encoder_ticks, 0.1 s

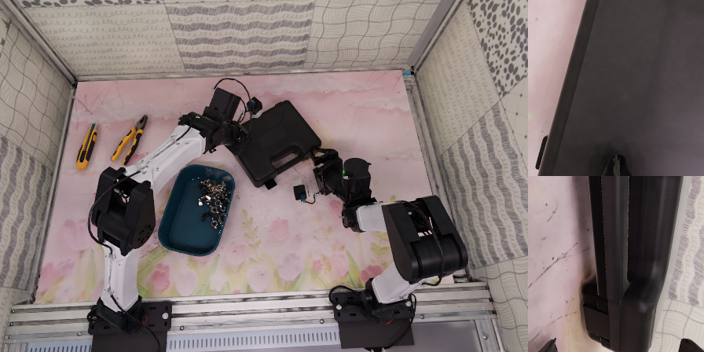R joints 9 98 26 46 -16 -99, 388 -195 56, 80 41 -44, 39 21 90, 79. L joints -31 126 103 -36 6 16, 460 7 80, 37 -37 -86, -74 -67 -3, 0. Camera -8 -29 924, 38 -2 -92, -5 -100 0
2153,3164,2347,2568,1864,923,79,1695,3484,3224,1637,2118,2233,0

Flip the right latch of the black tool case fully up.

2112,3216,2402,2584,1785,899,80,1691,3499,3215,1599,2120,2230,0
